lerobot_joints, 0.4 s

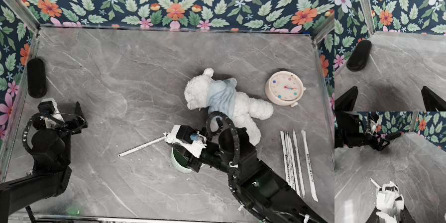R joints 37 76 40 10 -27 -11, 265 -7 187, 35 84 -40, 92 -39 -1, 22. L joints 1 94 16 61 -15 -1, 374 354 90, 92 26 -29, 25 -97 -6, 96. Camera 156 0 762, 31 2 -95, 4 -100 -1
{"right_j1.pos": 37.5, "right_j2.pos": 75.9, "right_j3.pos": 40.1, "right_j4.pos": 10.1, "right_j5.pos": -26.8, "right_j6.pos": -11.4, "right_grip.pos": 23, "left_j1.pos": 1.1, "left_j2.pos": 93.9, "left_j3.pos": 15.7, "left_j4.pos": 61.1, "left_j5.pos": -14.7, "left_j6.pos": -1.3, "left_grip.pos": 100}

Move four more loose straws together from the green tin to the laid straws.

{"right_j1.pos": 37.4, "right_j2.pos": 75.4, "right_j3.pos": 39.9, "right_j4.pos": 10.0, "right_j5.pos": -26.9, "right_j6.pos": -11.4, "right_grip.pos": 20, "left_j1.pos": 1.1, "left_j2.pos": 93.9, "left_j3.pos": 15.7, "left_j4.pos": 61.1, "left_j5.pos": -14.7, "left_j6.pos": -1.3, "left_grip.pos": 100}
